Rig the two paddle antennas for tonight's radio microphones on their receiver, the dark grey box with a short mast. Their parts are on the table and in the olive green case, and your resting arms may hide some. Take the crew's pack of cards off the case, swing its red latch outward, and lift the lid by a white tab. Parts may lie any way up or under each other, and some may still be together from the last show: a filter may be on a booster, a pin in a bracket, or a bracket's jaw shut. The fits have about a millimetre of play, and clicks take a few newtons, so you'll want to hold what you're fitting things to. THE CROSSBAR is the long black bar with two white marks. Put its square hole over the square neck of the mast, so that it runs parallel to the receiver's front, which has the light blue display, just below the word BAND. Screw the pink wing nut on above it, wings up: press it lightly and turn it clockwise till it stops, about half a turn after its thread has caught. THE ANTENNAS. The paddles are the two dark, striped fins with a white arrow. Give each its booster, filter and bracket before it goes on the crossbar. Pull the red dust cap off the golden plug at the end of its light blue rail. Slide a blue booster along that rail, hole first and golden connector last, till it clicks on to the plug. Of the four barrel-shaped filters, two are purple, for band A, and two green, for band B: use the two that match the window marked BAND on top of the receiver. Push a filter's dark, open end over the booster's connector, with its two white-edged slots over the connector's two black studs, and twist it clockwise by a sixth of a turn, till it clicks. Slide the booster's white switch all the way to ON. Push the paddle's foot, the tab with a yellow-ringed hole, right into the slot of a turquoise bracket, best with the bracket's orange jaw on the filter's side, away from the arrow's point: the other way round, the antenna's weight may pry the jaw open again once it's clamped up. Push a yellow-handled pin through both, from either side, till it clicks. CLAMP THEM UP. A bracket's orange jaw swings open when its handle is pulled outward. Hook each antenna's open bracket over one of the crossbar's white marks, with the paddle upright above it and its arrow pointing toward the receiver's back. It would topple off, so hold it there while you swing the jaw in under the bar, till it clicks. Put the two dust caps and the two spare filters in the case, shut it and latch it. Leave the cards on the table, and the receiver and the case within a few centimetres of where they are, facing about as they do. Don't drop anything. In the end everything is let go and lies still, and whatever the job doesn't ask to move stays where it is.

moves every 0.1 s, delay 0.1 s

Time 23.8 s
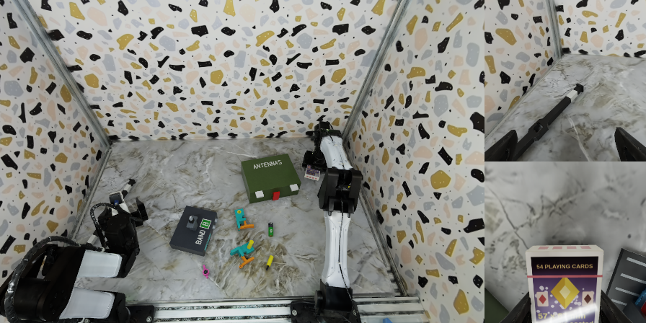C551 R579716415503599516595502468060 L395692362456521587590511543093

R504501512504501497500
R506501509504501497500
R506501507504501497500
R506502506504501497500
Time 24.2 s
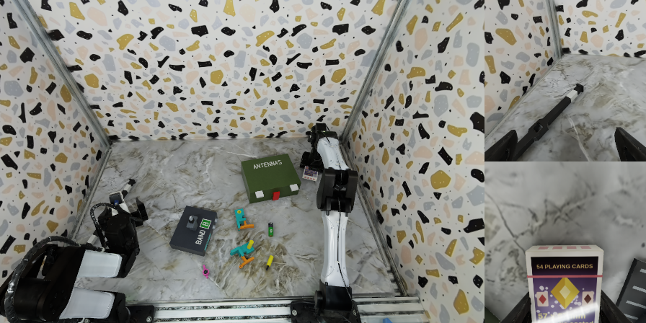C551 R579719417504599516595501468060 L395692362456521587590511543093

R505503503503501497500
R505504501502501498500
R505504498
R504506497
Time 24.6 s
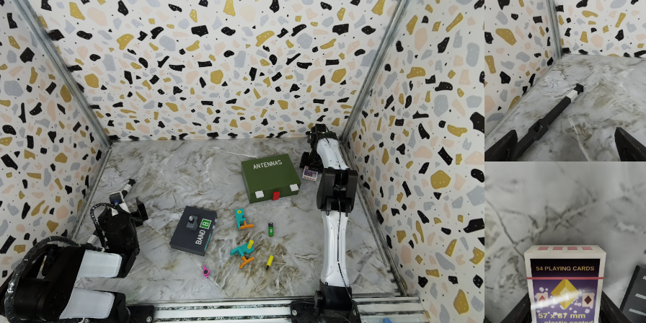C551 R579720418505598518595501468060 L395692362456521587590511543093

R504506497
R504506497
R505506497
R504506497
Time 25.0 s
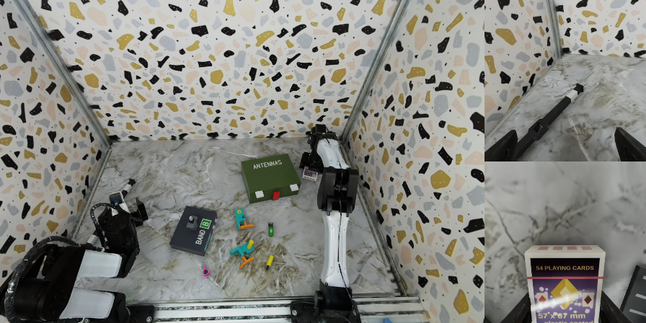C551 R579720418505598520595501468060 L395692362456521587590511543093

R504506497499501498518
R504506497499501498518
R504504498499501498512
R504502500
